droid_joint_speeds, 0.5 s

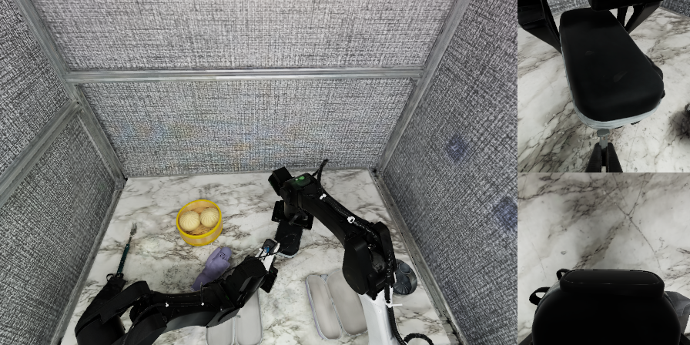R joints 26 125 113 -70 9 45, 422 -126 102, 19 -8 -98, -34 -94 1, 83. L joints -55 99 43 29 -15 -7, 295 -45 97, 70 -56 -45, -63 -78 -1, 4. Camera -64 19 864, 69 -4 -72, -5 -100 1

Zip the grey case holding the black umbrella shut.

[-0.02, 0.07, -0.09, 0.22, -0.11, -0.61, 0.55, 0.31, 0.29, 0.11, 0.19, 0.60, 0.30, 1.00]
